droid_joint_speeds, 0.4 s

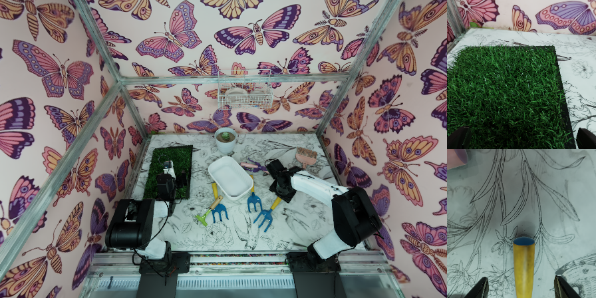R joints 25 92 56 -48 15 66, 279 -219 64, 19 -17 -97, -66 -75 0, 54. L joints -1 89 21 45 -6 -2, 386 315 98, 92 9 -38, 10 -99 0, 88. Camera -121 56 905, 63 1 -77, -1 -100 -1

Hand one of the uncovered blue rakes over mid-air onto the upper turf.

[-0.01, 0.08, -0.13, 0.21, -0.01, -0.01, 0.39, 0.00, 0.00, 0.00, 0.00, 0.00, 0.00, 0.00]
